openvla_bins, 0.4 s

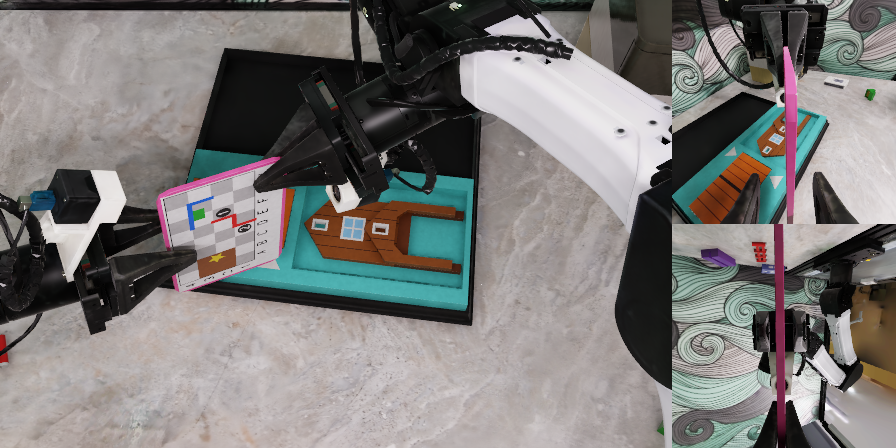R -59 -40 600, -88 47 1, 42 80 -44, 4. L -141 14 622, 89 -26 37, 42 80 -43, 36. Camera 731, -1 -50 -87

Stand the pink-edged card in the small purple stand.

128 128 128 128 128 128 0 128 128 128 128 128 128 97
